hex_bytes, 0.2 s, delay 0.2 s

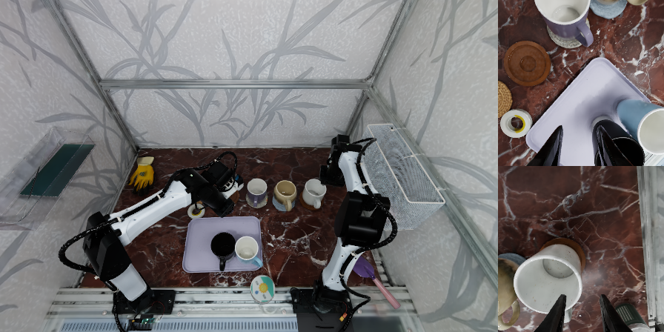R 331 742 517, 8 98 17, 97 -4 -24, 38. L -83 715 393, 29 94 20, 70 -7 -71, 38. Camera 883, 0 77 64, 100 0 0

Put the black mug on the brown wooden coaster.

8008008008008008009767288467E17BF7FD864976
